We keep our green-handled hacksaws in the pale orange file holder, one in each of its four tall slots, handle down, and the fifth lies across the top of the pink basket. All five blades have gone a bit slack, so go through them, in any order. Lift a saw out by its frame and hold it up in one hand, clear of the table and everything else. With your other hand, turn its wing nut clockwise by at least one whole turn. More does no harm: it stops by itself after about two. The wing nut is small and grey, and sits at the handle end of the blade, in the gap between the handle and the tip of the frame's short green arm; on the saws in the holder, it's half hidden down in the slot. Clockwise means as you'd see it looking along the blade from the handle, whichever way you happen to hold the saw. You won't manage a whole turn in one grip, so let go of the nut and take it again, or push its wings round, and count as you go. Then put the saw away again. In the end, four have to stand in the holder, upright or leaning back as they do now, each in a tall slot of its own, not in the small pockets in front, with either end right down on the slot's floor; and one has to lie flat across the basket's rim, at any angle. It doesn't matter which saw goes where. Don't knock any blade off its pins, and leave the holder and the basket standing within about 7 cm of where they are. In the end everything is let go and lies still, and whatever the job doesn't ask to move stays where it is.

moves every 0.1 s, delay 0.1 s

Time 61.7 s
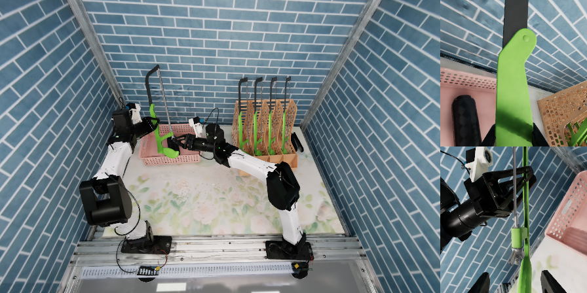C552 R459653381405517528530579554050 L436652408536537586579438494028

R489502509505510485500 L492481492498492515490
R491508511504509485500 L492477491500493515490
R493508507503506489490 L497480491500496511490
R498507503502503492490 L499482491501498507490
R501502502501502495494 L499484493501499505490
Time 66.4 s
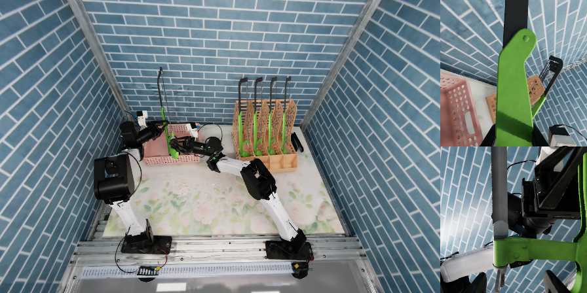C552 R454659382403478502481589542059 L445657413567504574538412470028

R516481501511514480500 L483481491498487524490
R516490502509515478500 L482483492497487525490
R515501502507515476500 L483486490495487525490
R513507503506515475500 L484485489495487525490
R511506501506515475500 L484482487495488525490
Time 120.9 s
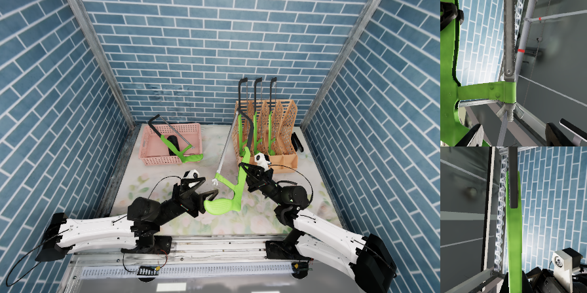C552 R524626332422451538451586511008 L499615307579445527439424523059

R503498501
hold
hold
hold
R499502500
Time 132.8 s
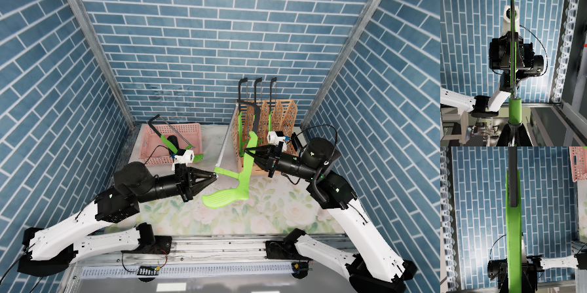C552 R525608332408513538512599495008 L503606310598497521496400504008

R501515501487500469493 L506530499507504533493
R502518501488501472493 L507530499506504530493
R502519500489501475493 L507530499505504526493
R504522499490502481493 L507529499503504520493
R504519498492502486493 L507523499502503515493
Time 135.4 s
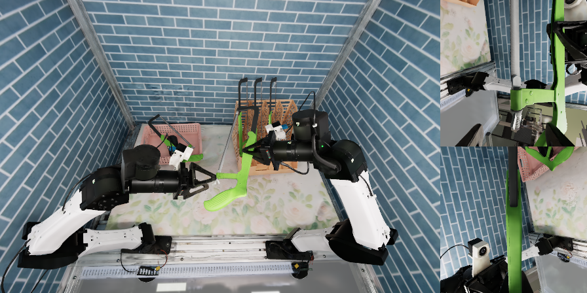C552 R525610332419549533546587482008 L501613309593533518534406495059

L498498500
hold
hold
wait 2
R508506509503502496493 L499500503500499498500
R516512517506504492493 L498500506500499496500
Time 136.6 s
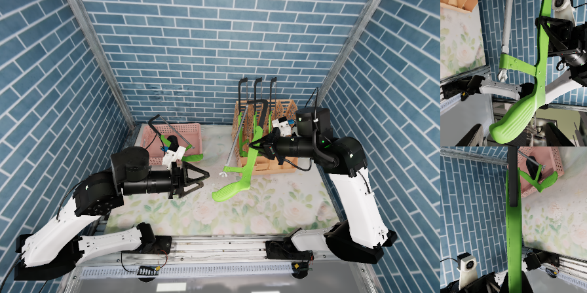C552 R533614342428554543555582488008 L497612311594525521527404495059

R524520521507503485493 L503501505499499493500
R523520522506503484493 L502499505499499492500
R523521522505503484493 L502499504499499492500
R523520522505503484493 L502500505499499492500
R525518521505504484493 L503500504499500492500
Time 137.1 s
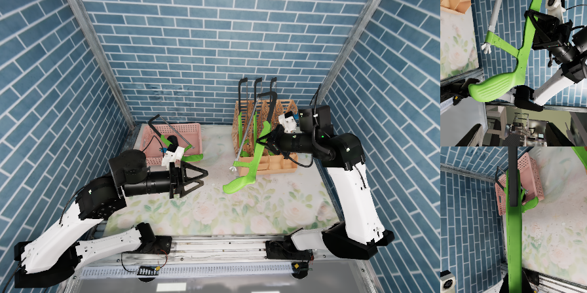C552 R542618351439560552567574492008 L496613312596519523520402496059

R525516520505504484493 L502499504499499492500
R525516520505504484493 L502499504499499491500
R526516521505504484493 L502499504499499491500
R526515521505504484493 L502499504499499491500
R526514522505504484493 L503499504499499492500
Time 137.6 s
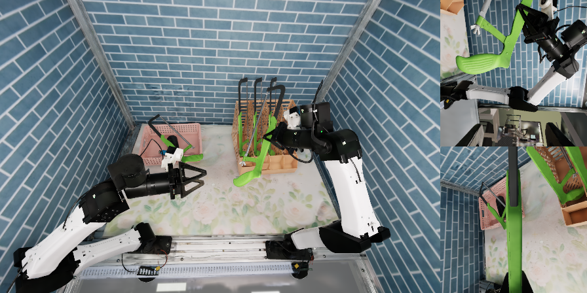C552 R552621359452565559577563493008 L495614313596511524512401498059

R525514523505504484493 L502498503499499492500
R526513524505504484493 L502499504499499492500
R526511525505504484493 L502500504499499491500
R527509526506504484493 L502500504499499491500
R527508526506504484493 L502499504499499491500
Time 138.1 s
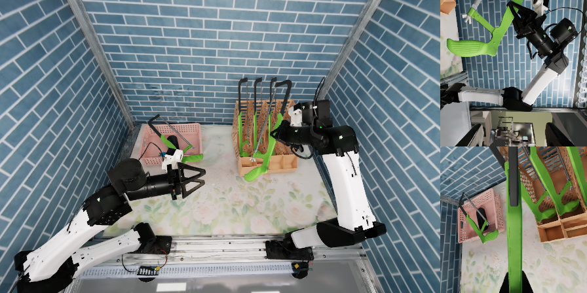C552 R561625366466569564587549492008 L495615314597504525505400499059

R527505525507505484493 L502498504499498491500
R527505525507505484493 L502498504499498491500
R528505525507505484493 L502499504499498491500
R529506526507505484493 L502499505499498491500
R529507526506505483493 L502499505499497491500
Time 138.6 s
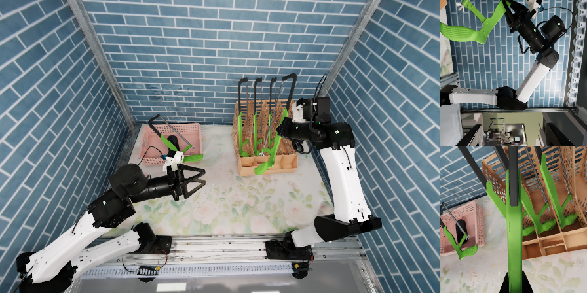C552 R569626374480568570593536492008 L495616315597497526496400500059

R529506526506505483493 L502498505499497491500
R529505526506505483493 L501498505499497491500
R530504526507505483493 L501498504500497491500
R530504526507506483493 L502499504500497491500
R530503526507506483493 L502499504500498491500
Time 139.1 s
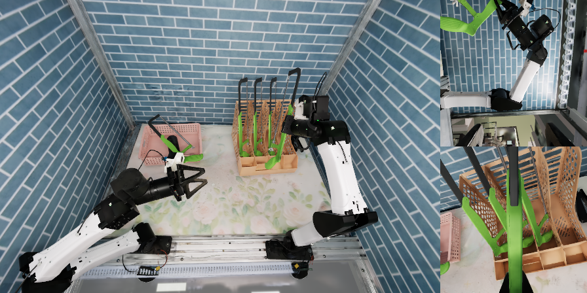C552 R579628383494567574597520490008 L496617316595489528489401501059

R530502526507506483493 L502499505499498491500
R531501526507506483493 L501499505499497491500
R536501529509506481493 L501499505500497490500
R539501533510507479493 L501499505500497489500
R538500532510507480493 L501499505500497489500
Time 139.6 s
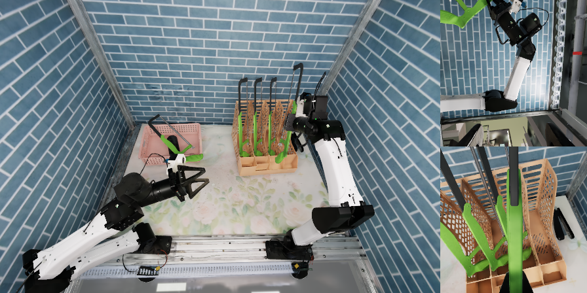C552 R589631392508562578599503487008 L496618317594482530481402501059

R538499534510507479493 L500497504499497488500
R538498535511507479493 L499496504500497487500
R538497535511507479493 L499497504500497488500
R532503537510507482493 L498497505499497488500
R526507539510506485493 L498497504499497488500
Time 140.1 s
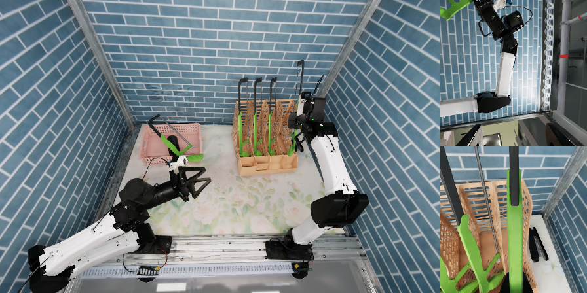C552 R600635404524553582597484483008 L497619319590472533471404500059

R520511539509506487493 L498498504499497488500
R515516536508505490493 L498500503499498488500
R512520533507505493493 L497500504498498489500
R509521530507505495493 L496501504498498489500
R508513523507505496493 L497500503498499491500
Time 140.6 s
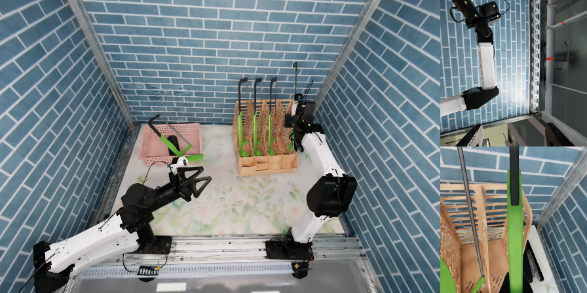C552 R603645416528549583595476482008 L496619319586463535461408500059

R507516518507506496493 L497502502497499491500
R506519515507507495493 L496502501497499491500
R506524516507507495493 L495505501496499491500
R506520514506507495493 L495504501496499492500
R503519511506509494493 L493504500496499492500
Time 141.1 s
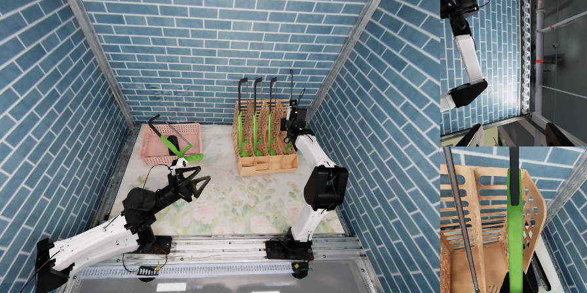C552 R605660424532547582594474478008 L494620320582456537452412501059

R501513508507511492493 L492503499496500492500
R501508507508512492493 L491504499496500492500
R502510506506511492493 L492504499496500493500
R503512503504510493493 L494504499496500493500
R503512501502509495493 L496504499496500495500
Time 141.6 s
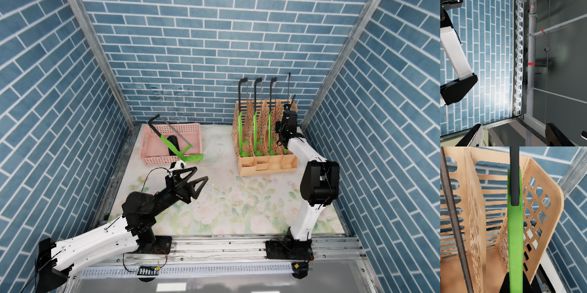C552 R604664427542539582590469469008 L491620320578451538446416503059

R503514499500509495493 L496505500496500496500
R503516498499509495493 L495505500496500496500
R502518498499509494493 L494506499496500496500
R502520497498509494493 L495507499496501496500
R502522496498509494493 L495507499496501496500
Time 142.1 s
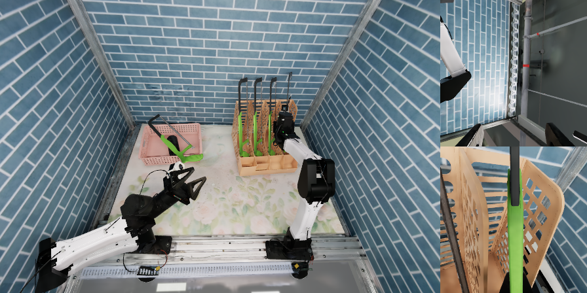C552 R604665428548535580587467463008 L490620319576449540443418505059

R502521495497508495493 L496507499497501497500
R503520494496506496493 L498506500497500498500
R503518494495505497493 L499505500498500498500
R503518494494504497493 L500506500
R502517494495504497493 L500506500
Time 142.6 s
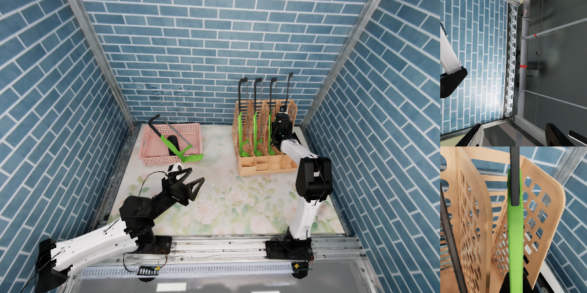C552 R604667428552532579584466458008 L488620319575447540440420506059

R502517494495503497521 L501507500
R501515495495503498521 L501505500
R500512496495502499516 L500502500
R500514496495501499500
R499514497495500500500
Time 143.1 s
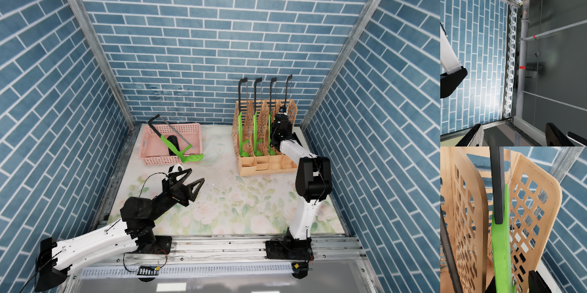C552 R604667427555531577582464456027 L488622319574447541440421507059

R500513497495500500500
R500511498496500500500
R500508498497500500500
R500505498
R500502499
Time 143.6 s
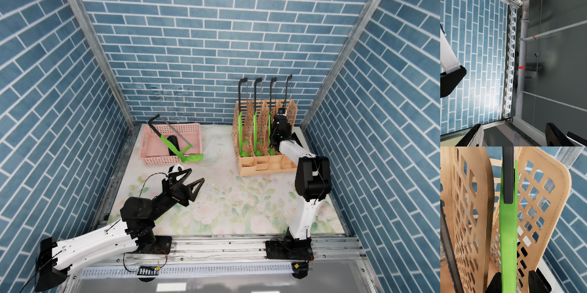C552 R605670427556534576582462457027 L488622319574447541440421507059

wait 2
R499498500
R500498500
R500498500
R500498500
R500498500
R500498500
R500498500
R494495493501500501506
R489492485501500501506
R481485475
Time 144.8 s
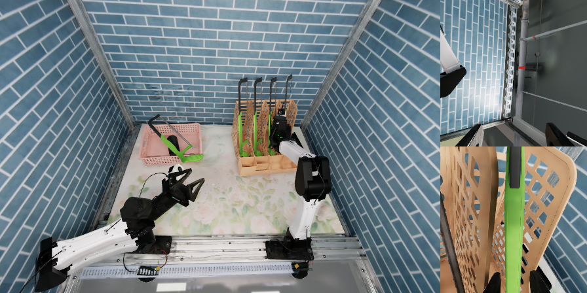C552 R604674425556536575582461457033 L488622319574447541440421507059

R474473468
R477466470504500500500
R478464472506501500500
R478468474505502500500
R476475475503502500500
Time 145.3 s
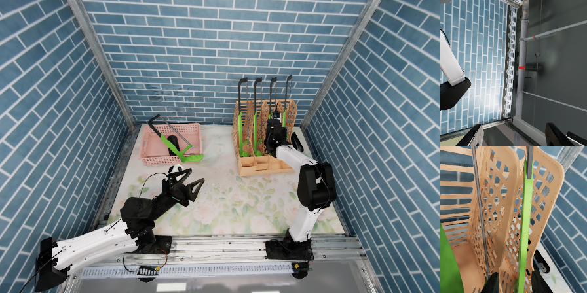C552 R593667416554534577583462459033 L488622319574447541440421507059

R474483481503502499500
R478490487504503499500
R482496491503503499500
R486497494503503499500
R490497497504503500500
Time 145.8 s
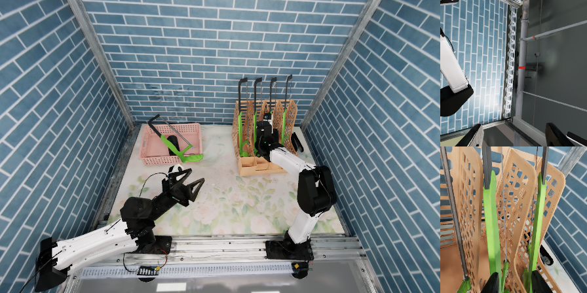C552 R580664411553532578583461459033 L488622319574447541440421507059

R493500499503503500500
R494502501503503500500
R494504502502502500500
R493503503502502500500
R493501503503502500500
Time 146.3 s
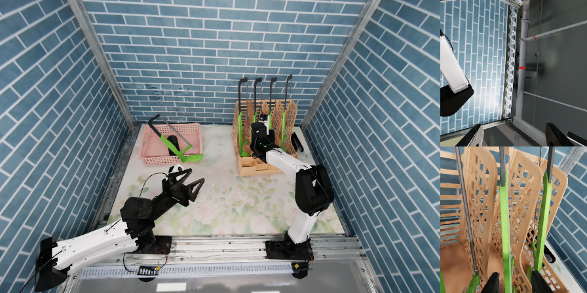C552 R577666410554531578582461458033 L488622319574447542440420507059

R493500503503502500500
R495497503504502500500
R498495503504502501500
R500494503504502501500
R501494503503501501500
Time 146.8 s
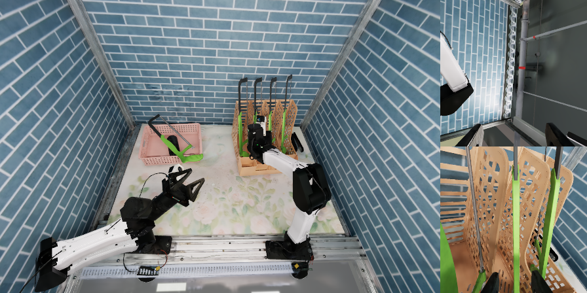C552 R575667410555530578582461457033 L488622319574447542440420507059

R501495503
R501495503
R501496502
R501496502
R501497502
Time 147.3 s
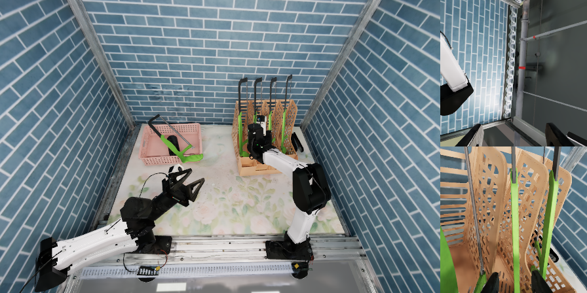C552 R575667411555529578582462457033 L488622319574447541440420507059

R501497501
R500497501
R501497501
R501498500
hold
hold
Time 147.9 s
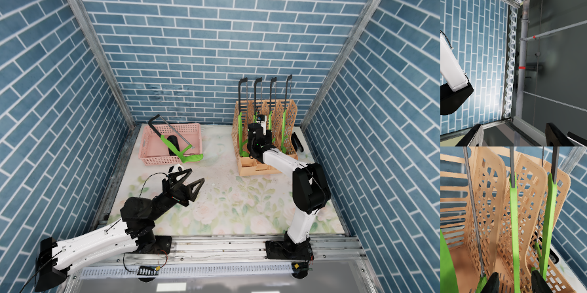C552 R575666411555528578582463456033 L488622319574447541440420507059

hold
R507504510
R513507518498500500500
R515509524
R511507518
R506506515498498499500
R503504514498497500500
R504504515498497500500
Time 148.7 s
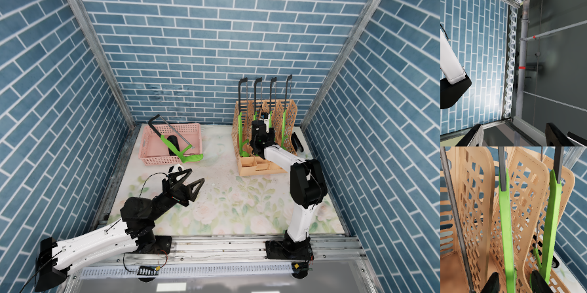C552 R580668418557529577580462454033 L488622319574447541440420507059

R504505513498497500500
R505506510497497499500
R503506510497497499500
R502506510498497499500
R503505510498497499500
